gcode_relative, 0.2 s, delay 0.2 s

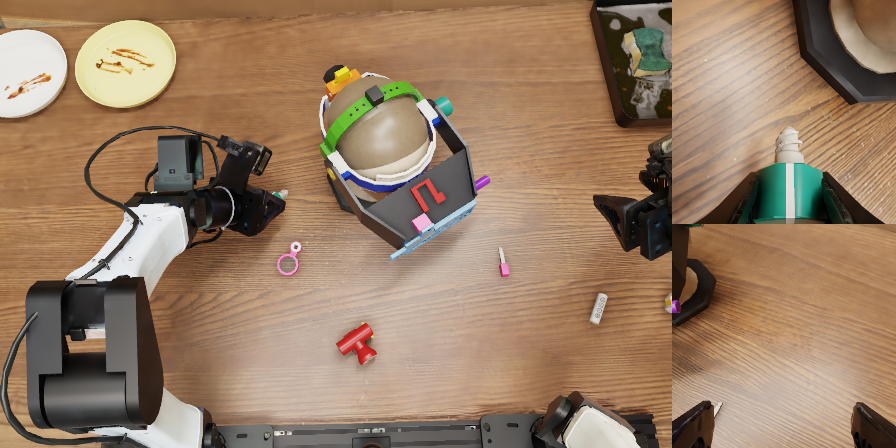R 296 -320 221, 69 33 -65, 43 -90 0, 65. L 363 148 60, 33 -59 -74, -49 -77 40, 28. Camera 36 34 888, 33 1 -94, -3 -100 -3

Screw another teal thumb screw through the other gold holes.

T1 G91 G1 X0.0 Y0.0 Z0.0 A0.0 B0.0 C0.0 S65.8
T2 G91 G1 X-10.1 Y-6.2 Z13.7 A-6.8 B3.7 C-2.6 S0.0
